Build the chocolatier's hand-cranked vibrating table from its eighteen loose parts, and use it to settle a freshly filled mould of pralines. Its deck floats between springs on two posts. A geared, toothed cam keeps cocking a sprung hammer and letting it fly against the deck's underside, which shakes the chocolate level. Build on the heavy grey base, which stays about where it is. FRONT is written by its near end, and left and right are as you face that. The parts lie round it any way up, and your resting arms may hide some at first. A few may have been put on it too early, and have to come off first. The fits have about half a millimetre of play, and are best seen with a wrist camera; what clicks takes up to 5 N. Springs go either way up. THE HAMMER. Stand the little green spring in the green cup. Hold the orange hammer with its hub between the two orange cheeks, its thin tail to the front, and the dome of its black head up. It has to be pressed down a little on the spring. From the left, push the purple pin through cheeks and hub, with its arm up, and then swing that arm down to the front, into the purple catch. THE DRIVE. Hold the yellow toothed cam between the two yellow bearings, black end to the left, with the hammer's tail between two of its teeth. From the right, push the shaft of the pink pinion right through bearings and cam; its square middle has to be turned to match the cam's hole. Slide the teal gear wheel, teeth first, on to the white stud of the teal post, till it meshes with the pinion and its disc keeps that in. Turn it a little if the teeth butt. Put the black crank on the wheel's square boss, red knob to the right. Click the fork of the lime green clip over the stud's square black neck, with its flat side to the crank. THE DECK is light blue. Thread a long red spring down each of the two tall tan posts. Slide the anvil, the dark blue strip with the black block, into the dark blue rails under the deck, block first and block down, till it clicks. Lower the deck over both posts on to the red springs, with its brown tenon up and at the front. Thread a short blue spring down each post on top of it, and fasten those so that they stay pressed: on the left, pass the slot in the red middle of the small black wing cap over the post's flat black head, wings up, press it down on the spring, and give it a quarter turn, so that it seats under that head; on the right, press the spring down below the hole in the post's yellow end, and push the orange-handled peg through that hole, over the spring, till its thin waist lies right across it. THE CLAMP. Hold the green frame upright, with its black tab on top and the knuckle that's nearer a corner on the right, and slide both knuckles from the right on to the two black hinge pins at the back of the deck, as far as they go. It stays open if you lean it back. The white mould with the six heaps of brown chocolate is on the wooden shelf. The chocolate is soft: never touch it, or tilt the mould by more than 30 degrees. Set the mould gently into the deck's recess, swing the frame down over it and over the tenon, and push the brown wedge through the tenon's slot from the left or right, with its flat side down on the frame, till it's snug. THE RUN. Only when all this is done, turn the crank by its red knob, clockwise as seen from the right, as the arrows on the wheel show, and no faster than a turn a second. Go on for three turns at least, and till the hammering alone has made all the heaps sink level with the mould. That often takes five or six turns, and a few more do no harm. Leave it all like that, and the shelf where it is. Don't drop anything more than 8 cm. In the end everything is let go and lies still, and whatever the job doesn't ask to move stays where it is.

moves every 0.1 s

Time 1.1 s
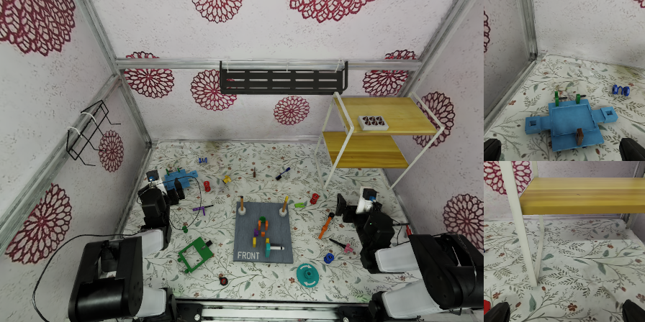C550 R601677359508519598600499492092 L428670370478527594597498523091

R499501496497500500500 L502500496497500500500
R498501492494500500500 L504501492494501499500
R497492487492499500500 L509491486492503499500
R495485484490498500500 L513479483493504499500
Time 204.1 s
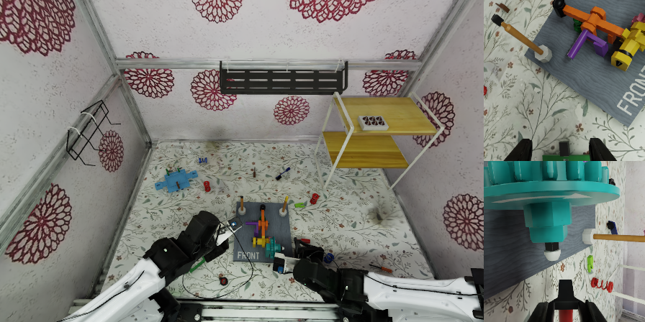C550 R546687317478556580507419559032 L485674323535575556550535421043

R480491497517482497490
R481491498514485497490
R483493499512489497490
R483493500509493499490
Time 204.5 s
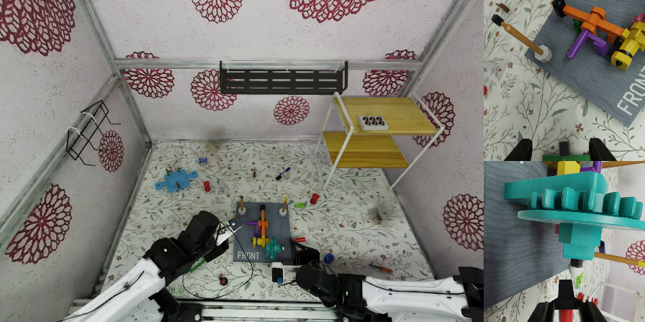C550 R543689316471551581491414551032 L485674323535575556550535421043

R483493499506496501490
R487492500505498503490
R486489500504499505490
R484487501503500506490
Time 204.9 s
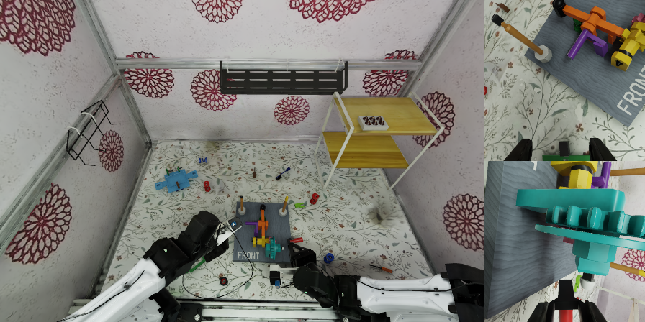C550 R541690316471551581486414549032 L485674323535575556550535421043

R484488500503500506490
R483487500503500506490
R486487500503500506490
R488487501502500507490
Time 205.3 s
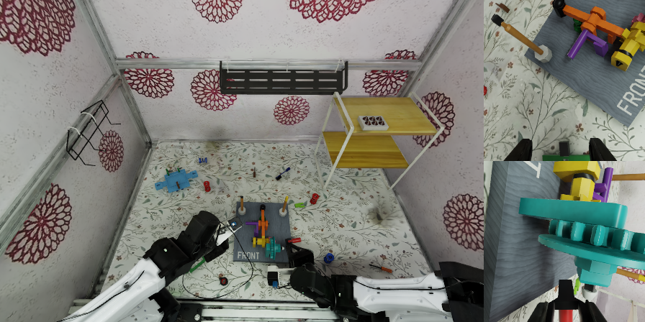C550 R540690316471551581485414549032 L485674323535575556550535421043

R489487501502500507490
R489487501502500507490
R489487500502500507490
R490488500502500506490
R493491500502500505490
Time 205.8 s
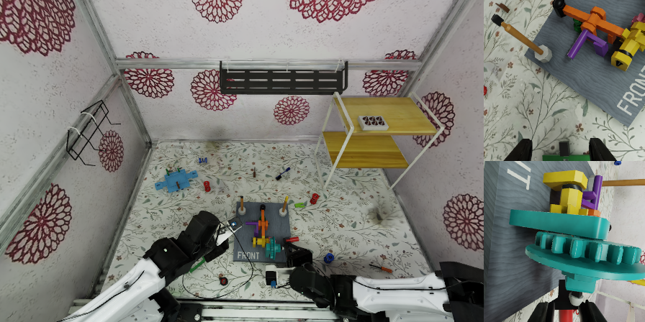C550 R538688316469549582488413547032 L485674323535575556550535421043

R497494501501501504490
R499497500
hold
hold
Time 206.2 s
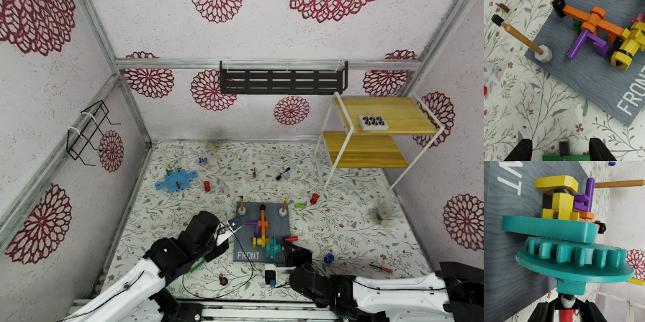C550 R537687316468547582490412547032 L485674323535575556550535421043

hold
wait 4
R499501500
R497501500500500498490
R496501500
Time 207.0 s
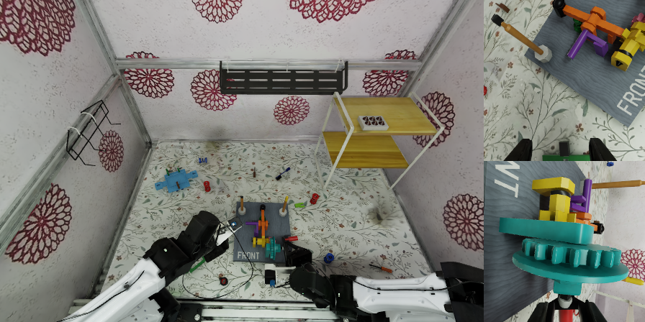C550 R536686316467546582492412546032 L485674323535575556550535421043

R495502500
R496505500499500497490
R496505501498500497490
R496504501
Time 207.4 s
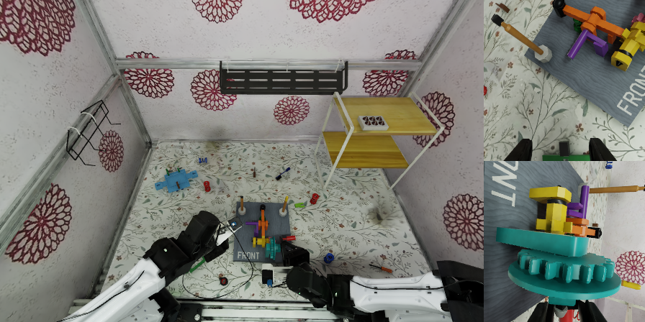C550 R535686316468547582491412547032 L485674323535575556550535421043

R496503501
R495503501
R495502501
R495502500
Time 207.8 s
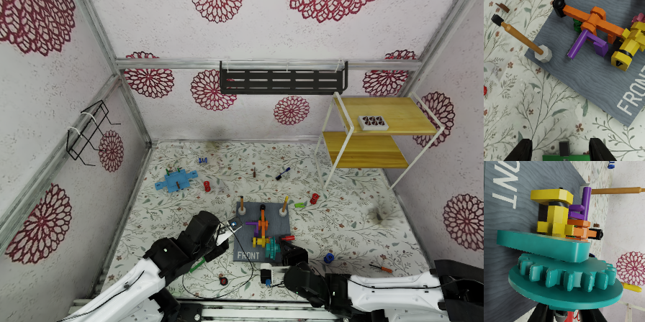C550 R534686317469548582490412547032 L485674323535575556550535421043

R495502500
R494502500
R494502500
R494502500
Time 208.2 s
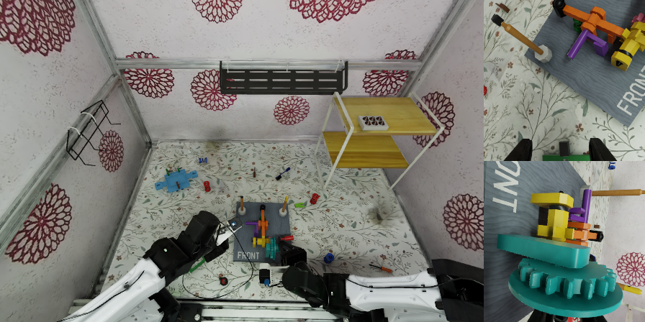C550 R533687317469548582490413547032 L485674323535575556550535421043

R495502500
R496502500
R496502499
R496502498
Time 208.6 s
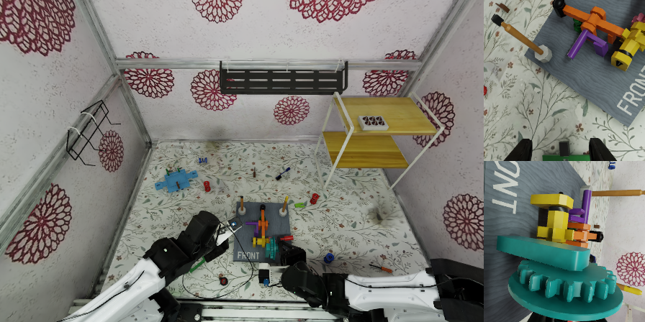C550 R533687317469548582490412547032 L485674323535575556550535421043

R496502498
R496502497
R497503497500500500490
R497503497500501500490
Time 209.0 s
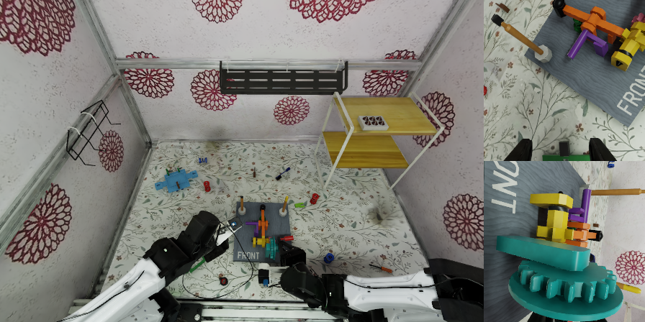C550 R533687316470547583490412546032 L485674323535575556550535421043

R498503498500502500490
R498503498499503500490
R498503498499504501490
R498503499498505501490
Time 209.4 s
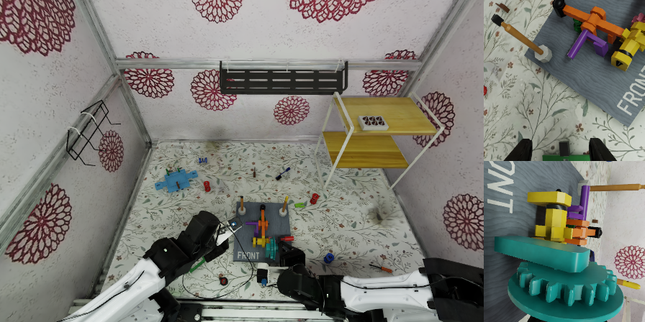C550 R533687316473546584492411546032 L485674323535575556550535421043

R498503499498505501490
R497503499498505502490
R495503499499505502490
R494502499499505502490
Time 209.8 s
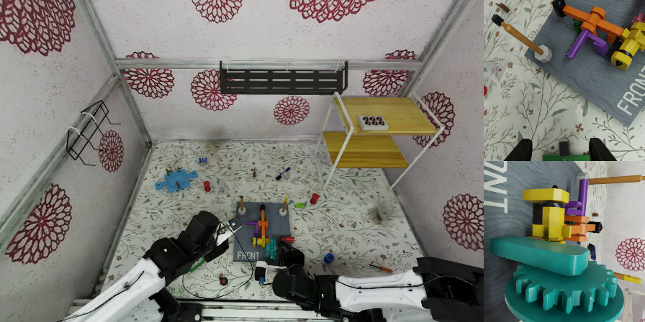C550 R533687317479546586496411546032 L485674323535575556550535421043

R492502499498505503490
R489501498497504505490
R486501498497503507490
R485501498497501507490
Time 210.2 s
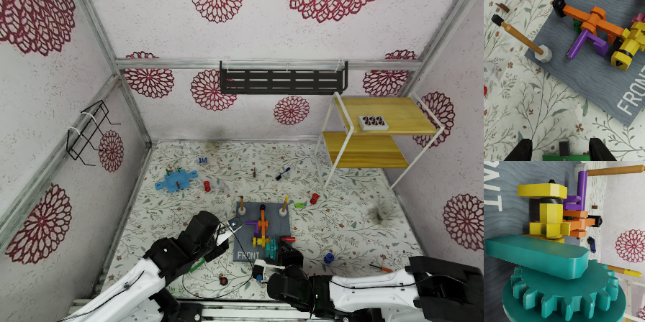C550 R533687317484545588498411545032 L485674323535575556550535421043

R485500498497499507490
R484500497496498507490
R484500497496498507490
R484501497496498507490
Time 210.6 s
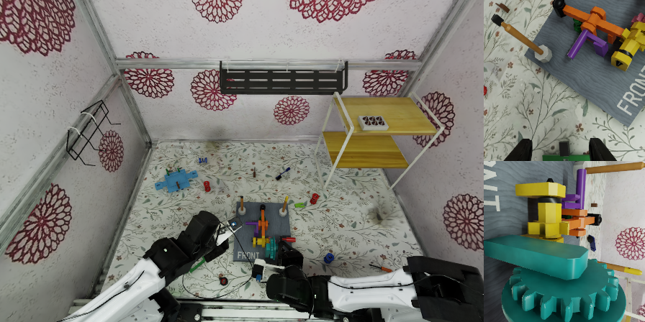C550 R533687317485545588499411545032 L485674323535575556550535421043

R484500498496497506490
R484500497496497506490
R484500497496497506490
R484500497496497506490
R488500499496493505490
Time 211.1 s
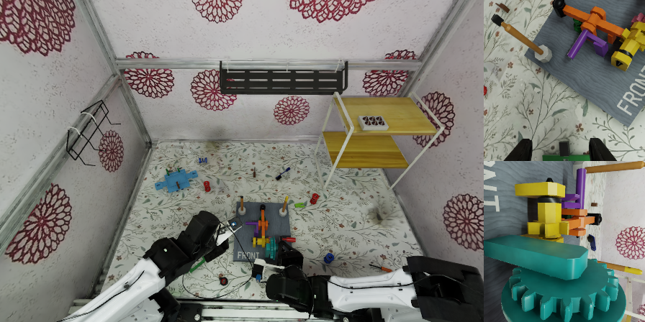C550 R533687317486545588499411545032 L485674323535575556550535421043

R491500499496490504490
R494500500496488504490
R494500499496489504490
R496501499497488502490
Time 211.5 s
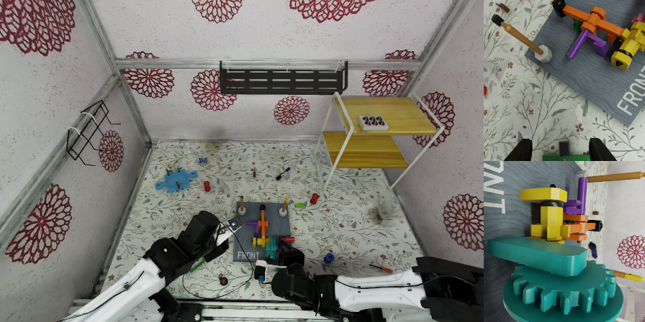C550 R533687317478546586497412547032 L485674323535575556550535421043

R500501499498488500490
R502501499498487499490
R503502499498489498490
R503503500499492498490
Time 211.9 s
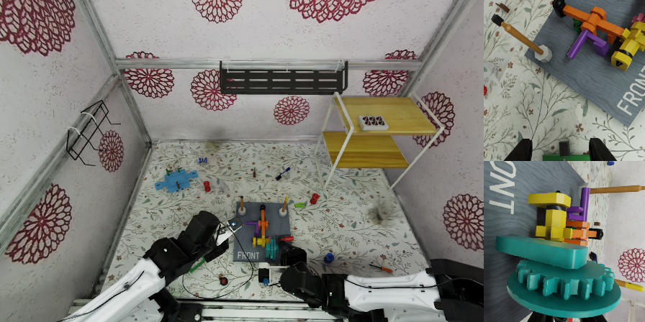C550 R533686316470548582493413548032 L485674323535575556550535421043

R503503501500495498490
R503503501500497499490
R503503501
R503503501
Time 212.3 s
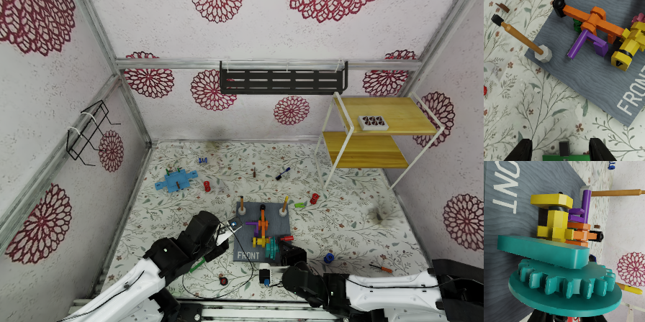C550 R533686316468548582491413548032 L485674323535575556550535421043

R503503501
R503503500
R503502500
R503502500
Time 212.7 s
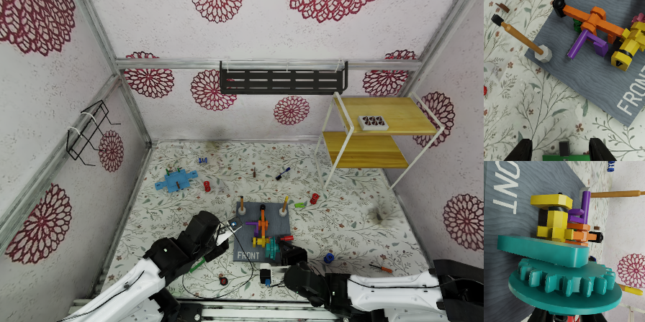C550 R533687317467548581491413548032 L485674323535575556550535421043

R503502500
R502502500
R502502500
R501502500
R501502500
R501502499
R501502499
R501502499
R501502500
R501502500
R501502499
R501502499
hold
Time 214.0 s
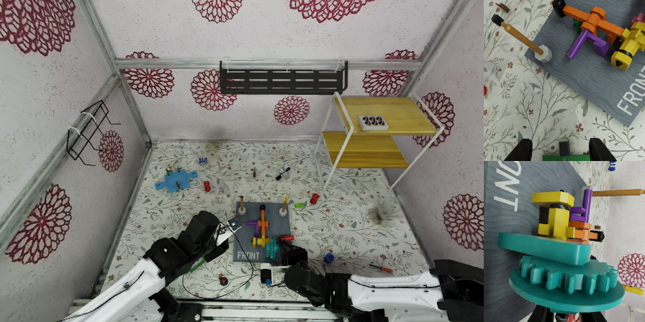C550 R534687317467548581490413548032 L485674323535575556550535421043

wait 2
R499501500
R498501499
R497500499500500499490
R496499500
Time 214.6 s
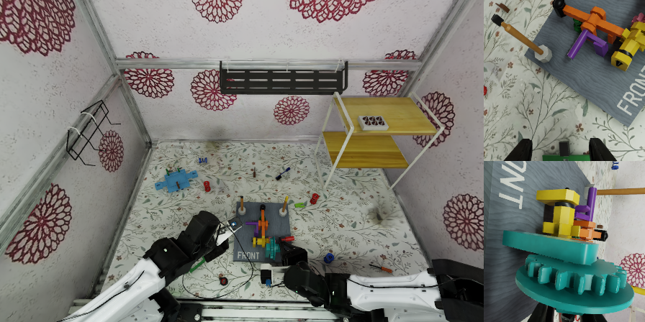C550 R534688317468549581489413548032 L485674323535575556550535421043

R494497500
R492496500
R491494500
R490493500
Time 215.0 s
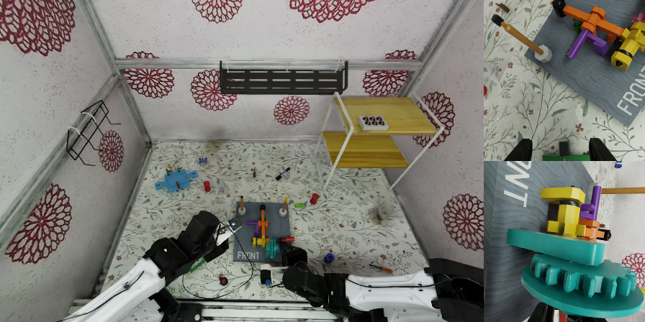C550 R534689317469550581488413549032 L485674323535575556550535421043

R490493500
R491494499
R491494499
R492494498
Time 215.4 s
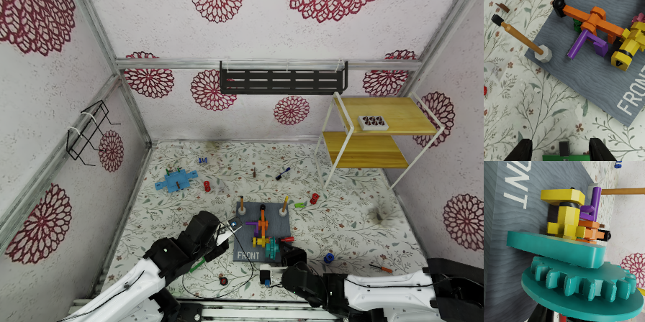C550 R534689316469550581488413549032 L485674323535575556550535421043

R492494498501500501490
R493495498
R493495498501501501490
R494495499501502501490
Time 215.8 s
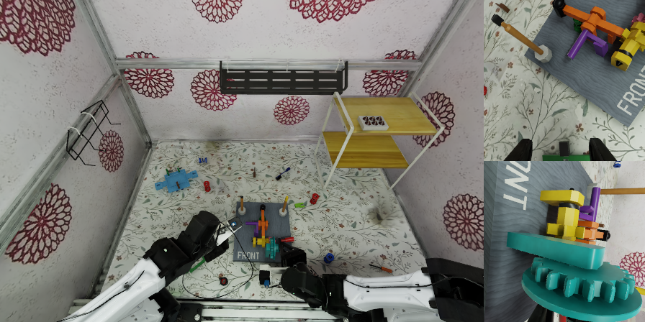C550 R534689316470549582489413548032 L485674323535575556550535421043

R495495499501504501490
R495495499501505502490
R495495500501505502490
R495496500501506503490
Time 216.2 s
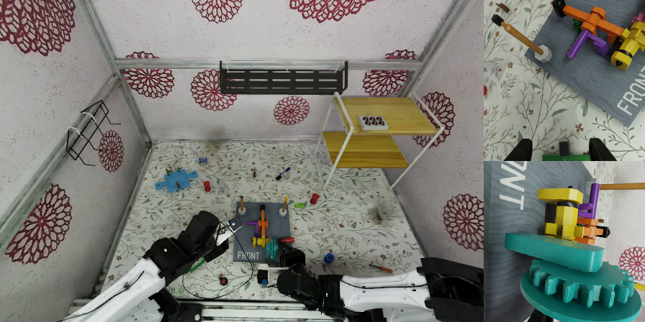C550 R533689316474549583491413548032 L485674323535575556550535421043

R494496500501506503490
R493495500501506504490
R491495500500506504490
R490495500500506505490
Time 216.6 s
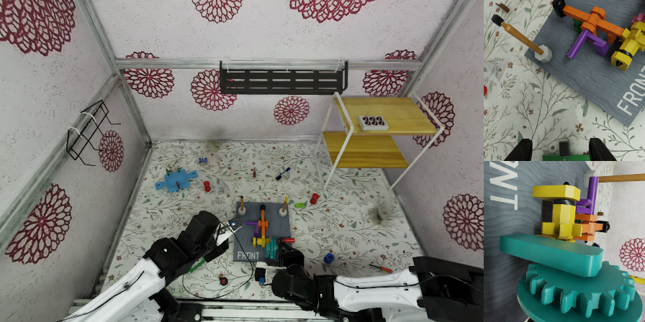C550 R533689316480548585494412548032 L485674323535575556550535421043

R487494499500505506490
R484494498499503508490
R483493498499502508490
R483493498499500508490
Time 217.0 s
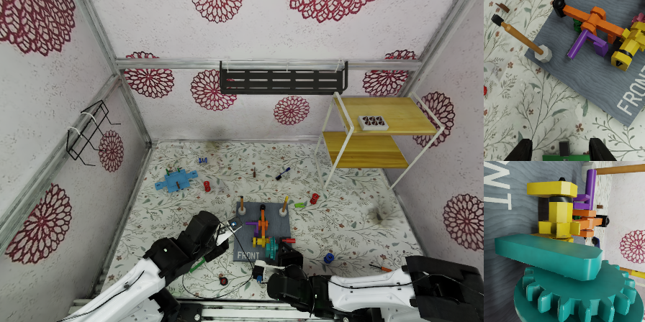C550 R533689317484547587497412547032 L485674323535575556550535421043

R483493498499499507490
R483493498498498507490
R483494498498498507490
R483493498499498507490
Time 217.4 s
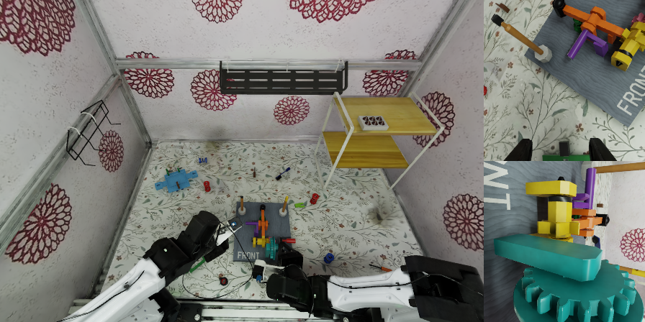C550 R533689317485547587498412547032 L485674323535575556550535421043

R483494498499497507490
R483494498499497507490
R483493498499497507490
R487493499498494506490
R490493500498491505490
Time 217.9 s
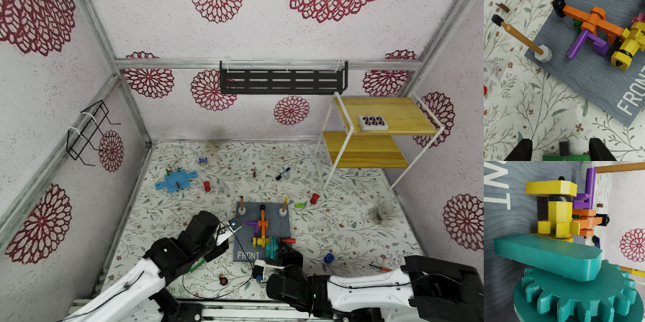C550 R533689317485547587498412547032 L485674323535575556550535421043

R493493501498489504490
R493493500499489505490
R495494499499489503490
R498494500500488502490
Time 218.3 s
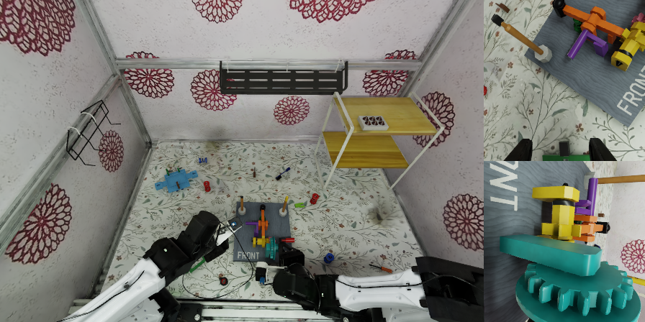C550 R533689316477549584494413549032 L485674323535575556550535421043

R501494500500488501490
R501494500500490501490
R501497500500493500490
R501499500501495499490
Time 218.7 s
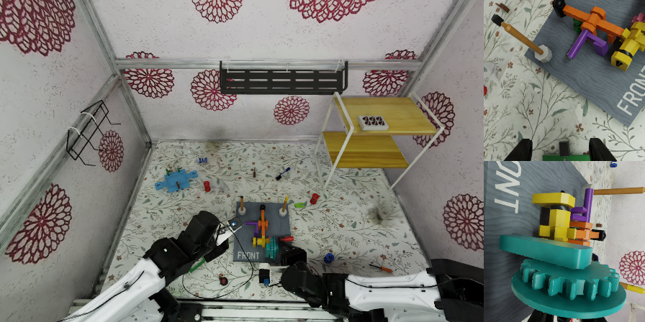C550 R533687316469549581491413549032 L485674323535575556550535421043

R502500501501497499490
R503500501
R503499501
R503499501
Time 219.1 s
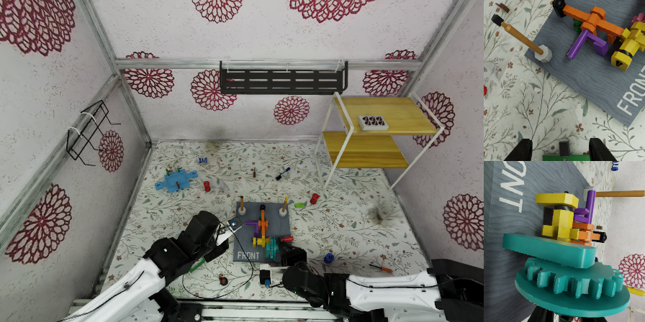C550 R533687316468549581489413548032 L485674323535575556550535421043

R502499501
hold
hold
hold
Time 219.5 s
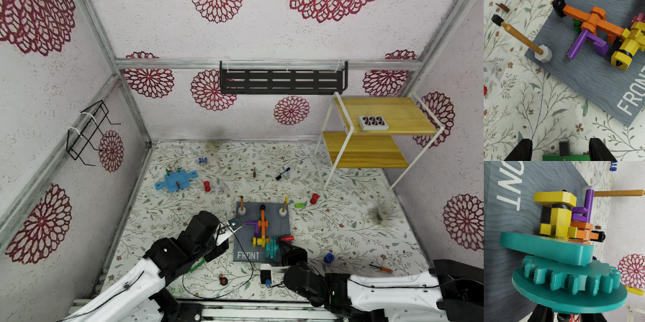C550 R534687316467549581489413548032 L485674323535575556550535421043

hold
R499500499
R498500499
R497500499
R496500499
R495500499
R494500500
R494500501
R493499501
R492497500
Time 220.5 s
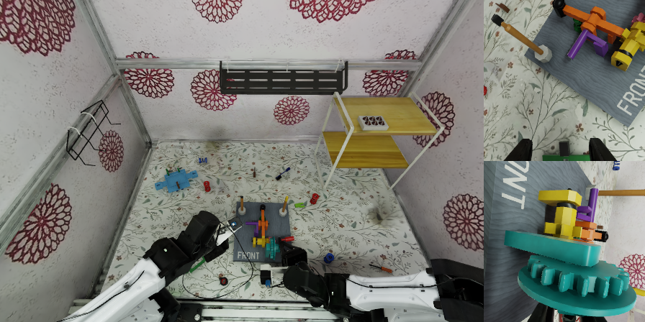C550 R534688316468549581488413548032 L485674323535575556550535421043

R492496500
R492496499
R493497499
R493498498500501500490
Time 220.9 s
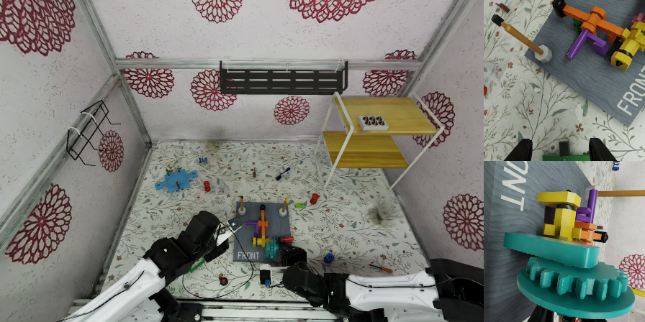C550 R533688316468549581488413548032 L485674323535575556550535421043

R494498498
R495498498501503500490
R496498499501504500490
R497499499501506500490
